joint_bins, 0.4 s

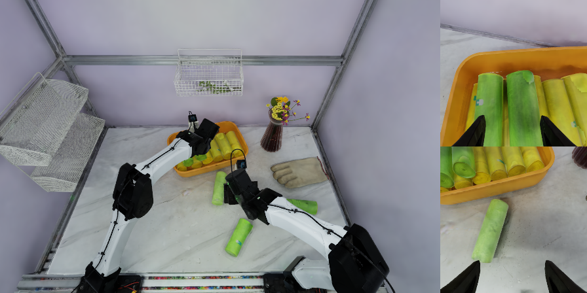R joints 39 75 46 -22 19 28, 299 -128 130, 66 12 -74, 10 -99 -7, 71. L joints -36 137 124 -44 -36 -40, 528 45 134, 70 22 -67, 27 -96 -4, 58. Camera -114 -58 883, 63 -1 -77, -1 -100 0

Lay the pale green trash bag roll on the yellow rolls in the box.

163 178 147 143 161 164 194 155 40 14 160 169 170 157
